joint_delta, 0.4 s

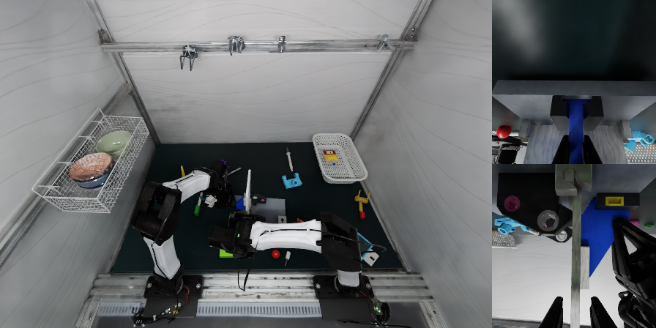R joints 79 111 82 -51 61 -101, 224 44 150, 87 -10 -47, 11 99 -1, 22. L joints -22 105 69 -45 29 -108, 301 99 65, -5 -49 -87, 100 -9 0, 12. Camera -134 37 862, 65 1 -76, 0 -100 -1

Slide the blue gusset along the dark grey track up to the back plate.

R525503535424500549501 L501500500500502501488
